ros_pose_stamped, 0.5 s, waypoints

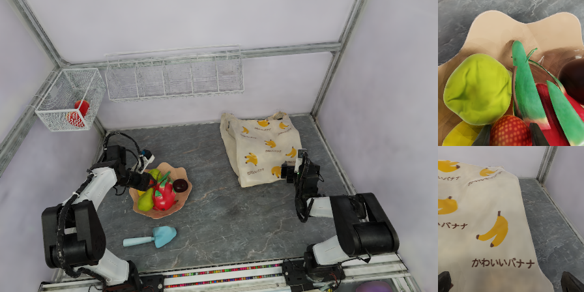R 374 -348 97, 90 -25 -34, -22 -97 13, 96. L 355 262 96, 33 -39 -86, -50 -85 20, 31. Camera -121 3 873, 63 -3 -78, -9 -100 -3
right_pose: {position: {x: 0.3745, y: -0.3484, z: 0.0972}, orientation: {x: 0.818, y: -0.056, z: 0.561, w: 0.115}}
right_gripper: {position: 0.0962}
left_pose: {position: {x: 0.3546, y: 0.2615, z: 0.0957}, orientation: {x: 0.936, y: -0.229, z: 0.214, w: 0.157}}
left_gripper: {position: 0.0315}

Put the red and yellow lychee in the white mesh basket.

right_pose: {position: {x: 0.3745, y: -0.3484, z: 0.0972}, orientation: {x: 0.818, y: -0.056, z: 0.561, w: 0.116}}
left_pose: {position: {x: 0.4218, y: 0.3308, z: 0.2631}, orientation: {x: 0.906, y: -0.074, z: 0.414, w: 0.050}}
left_gripper: {position: 0.0254}
